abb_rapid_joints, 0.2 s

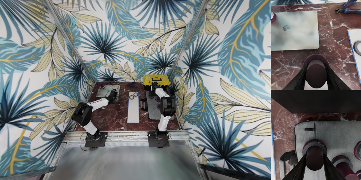R joints 2 110 82 -40 2 3, 446 -293 77, 36 -2 -93, -2 -100 1, 41. L joints -25 97 57 -12 -16 -18, 402 165 74, 63 -1 -78, -3 -100 -1, 44. Camera -110 -56 888, 62 -2 -79, -2 -100 2
T_ROB_R: MoveAbsJ [2.0,109.6,82.2,-40.1,2.0,2.6], vmax, fine, tool0;
T_ROB_R: g_MoveTo 40.7;
T_ROB_L: MoveAbsJ [-24.9,97.4,57.0,-12.3,-15.7,-18.5], vmax, fine, tool0;
T_ROB_L: g_MoveTo 43.6;

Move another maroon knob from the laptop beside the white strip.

T_ROB_R: MoveAbsJ [1.4,109.7,80.2,-36.9,0.6,1.5], vmax, fine, tool0;
T_ROB_R: g_MoveTo 0.0;
T_ROB_L: MoveAbsJ [-31.7,91.0,51.6,-15.6,-22.1,-26.4], vmax, fine, tool0;
T_ROB_L: g_MoveTo 0.0;
